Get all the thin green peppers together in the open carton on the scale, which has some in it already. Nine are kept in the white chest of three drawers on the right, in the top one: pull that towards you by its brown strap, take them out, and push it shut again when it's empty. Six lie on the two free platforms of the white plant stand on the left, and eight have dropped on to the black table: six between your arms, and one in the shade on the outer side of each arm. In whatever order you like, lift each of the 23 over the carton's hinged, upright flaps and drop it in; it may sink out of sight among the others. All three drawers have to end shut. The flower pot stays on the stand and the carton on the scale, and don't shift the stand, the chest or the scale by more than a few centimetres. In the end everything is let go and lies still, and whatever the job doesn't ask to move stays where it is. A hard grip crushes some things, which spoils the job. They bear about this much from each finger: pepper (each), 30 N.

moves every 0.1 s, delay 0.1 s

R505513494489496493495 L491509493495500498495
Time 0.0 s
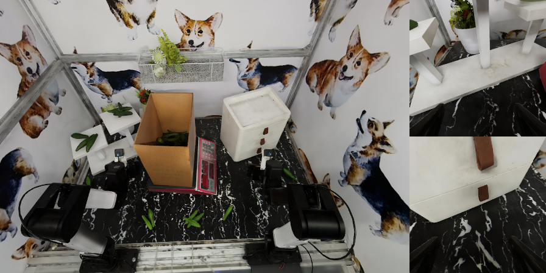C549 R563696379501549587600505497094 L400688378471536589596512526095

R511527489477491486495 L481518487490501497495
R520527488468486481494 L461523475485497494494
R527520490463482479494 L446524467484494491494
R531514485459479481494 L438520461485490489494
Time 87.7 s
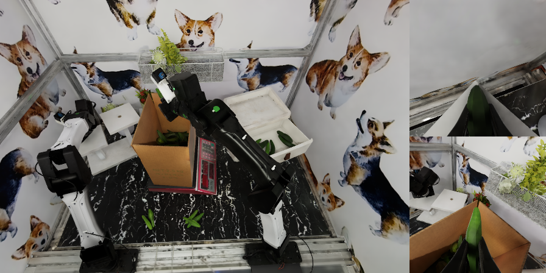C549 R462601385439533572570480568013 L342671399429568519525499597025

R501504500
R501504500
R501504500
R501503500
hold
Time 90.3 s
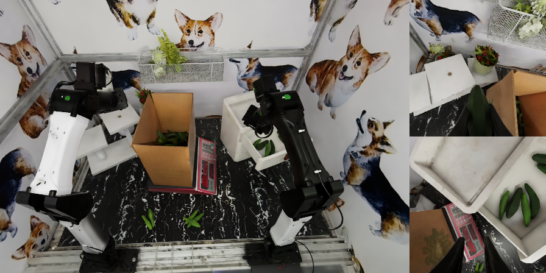C549 R544635382494587548583531454028 L421609393501561579597481514025

R544555493477526502500 L587465478513536496500
R531551495480518501500 L577480481509532498500
R522544496482512501500 L568487484507528499500
R513531496487507500500 L551490490506521499500
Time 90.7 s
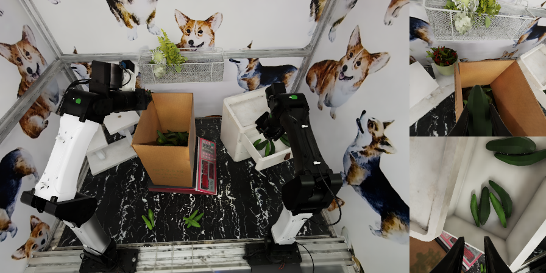C549 R557646381502594534568523430028 L447605388527557578596480481025

R507522497490504500500 L540491493505516498500
R503519496492502500500 L525486495506510497500
R502518496492502500500 L515480495507507496500
R502518496492502500500 L509476495508505495500
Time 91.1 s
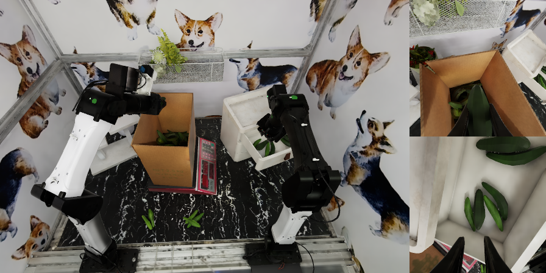C549 R559649381503595530566521428028 L457609388536560572593481469025

R502516497493502500500 L507476495508504495500
R502515497493502499500 L507477495507504495500
R502511497495501499500 L507478495507504495500
R502505498497501499500 L506479495507503495500
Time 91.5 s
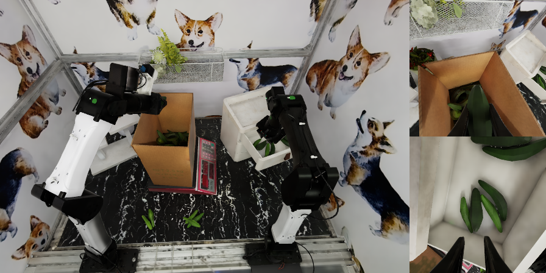C549 R559652381503597526565518426028 L458608388537558572593481468025

R502501498 L504482495506502496500
R502499499 L501486494504501497500
R502499500 L499491494
R502499501 L499499497
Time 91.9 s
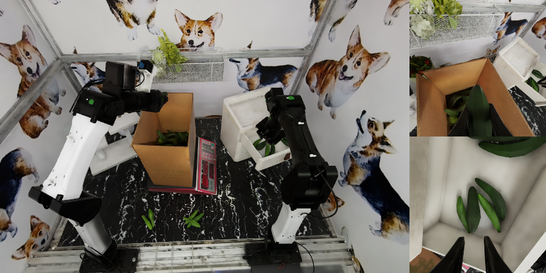C549 R559653380503597524564516425028 L459603387541552575591480464025

R501499501 L500504500
L500507501
L500506501
L500505501
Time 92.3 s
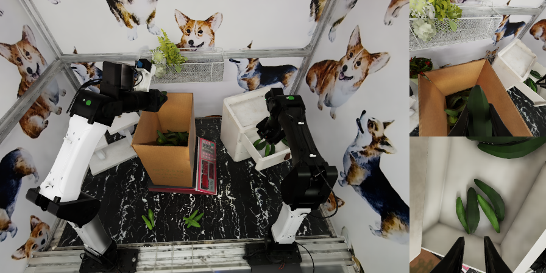C549 R560653380504597524564515425028 L459602387541552575591480464025

L500503501
hold
hold
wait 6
R500506509503499500500 L500501500499500501518
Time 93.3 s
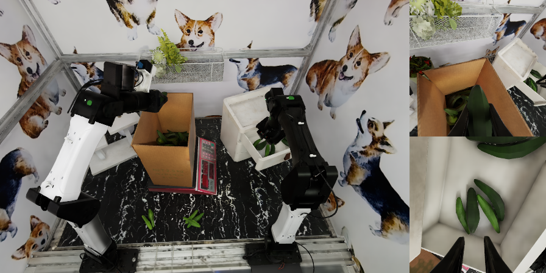C549 R560653380504597524564515425028 L459603387541552575591479464025

R499514517506499500500 L500501500499500501518
R499527517505499500500 L503502487502507507511
R499536514503500500500 L506505474505513514500
R499529507501500500500 L511504452509522521500
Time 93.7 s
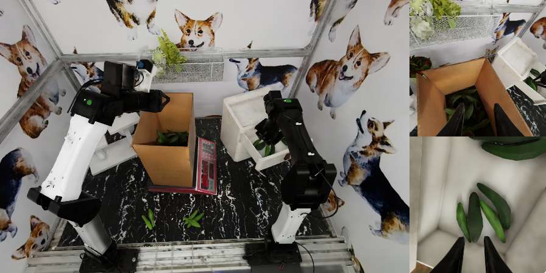C549 R560659383504597524564516425028 L460604386542554573591482462042

R498521502500499500500 L513496433514529524500
R499510501 L513488419519535524500
R499506500 L513488414522539523500
R499503500501500500512 L514497413522542522500
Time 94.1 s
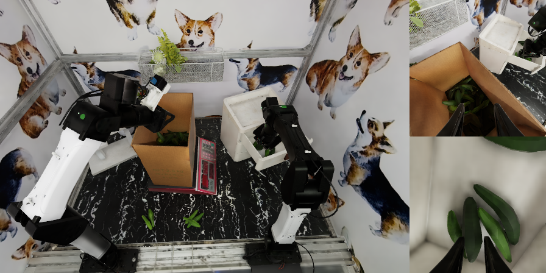C549 R560666383504597523564515425028 L467604366550557565577505437042

R498504499500500500512 L516507415522544521500
R498505499500500500507 L517524422518543521495
R499505499 L518536428515542520495
R500508500 L517553445507535519494
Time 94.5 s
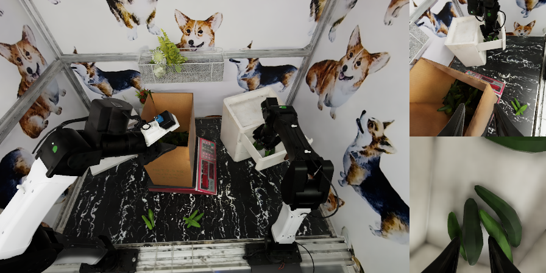C549 R560666384504597524564516425039 L473607339564558550540531414039

R500511500 L517565458502529519500
R499510500 L516573471498522519500
R499508499 L517575478497519517500
R500508499499500500495 L517573483497516515500
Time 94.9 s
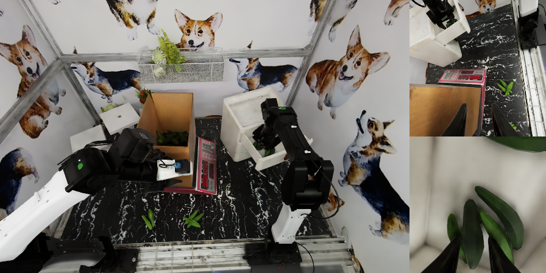C549 R560667384504597525564516425039 L479630325561574529504534406035

R500507498499500500495 L518574487498515514500
R500507498499499500494 L519576488499514513500
R499506498499499500494 L518577490499513512500
R500505497499500500494 L515576490500513511500
